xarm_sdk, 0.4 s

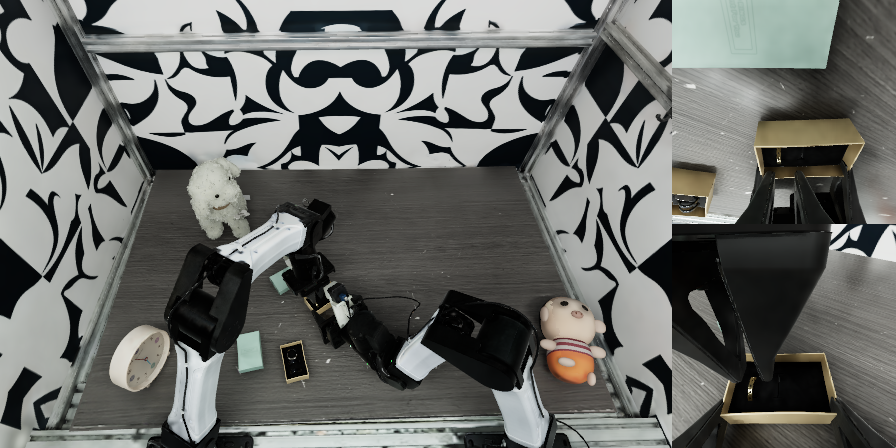R 303 58 23, 76 54 -36, 58 -81 1, 75. L 316 90 49, -17 -16 -97, 56 -83 4, 13. Camera -104 56 876, 60 -1 -80, -1 -100 1
right.set_servo_cartesian([303.4, 58.5, 22.5, 178.1, -68.6, 37.3])
right.set_gripper_position(702)
left.set_servo_cartesian([315.9, 89.8, 49.4, 177.8, 13.0, 33.9])
left.set_gripper_position(123)

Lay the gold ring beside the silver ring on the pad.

right.set_servo_cartesian([303.4, 58.5, 22.5, 178.0, -68.5, 37.4])
right.set_gripper_position(684)
left.set_servo_cartesian([314.6, 92.4, 33.4, 179.8, 14.2, 34.3])
left.set_gripper_position(120)
